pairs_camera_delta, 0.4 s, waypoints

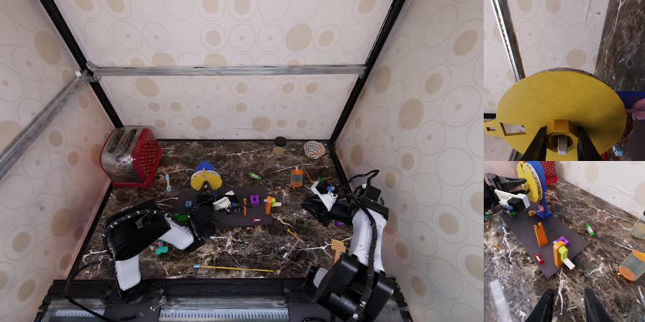R 231 147 760, -70 -14 70, 62 -60 50, 29. L -139 102 858, -12 -76 64, 1 64 77, 30. Camera 885, 0 -64 -77

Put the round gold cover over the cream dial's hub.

R: rotation rx=+0.0 ry=-0.1 rz=+0.0 grip=+1 | L: position x=-2 y=-4 z=+6 rotation rx=-0.4 ry=-0.6 rz=+0.1 grip=-12
